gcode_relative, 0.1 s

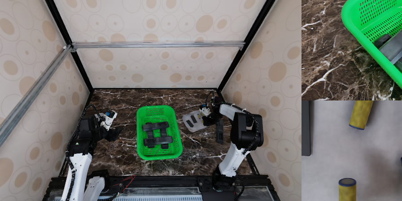R 366 -338 36, 15 9 -99, 33 -94 -4, 9. L 247 244 225, 69 -45 -57, -55 -83 -1, 74. Camera -129 65 881, 65 -1 -76, -1 -100 1

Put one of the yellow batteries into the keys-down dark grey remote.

T1 G91 G1 X-10.8 Y-7.1 Z2.3 A-0.1 B1.9 C-3.5 S0.0
T2 G91 G1 X0.0 Y0.0 Z0.0 A0.0 B0.0 C0.0 S74.4
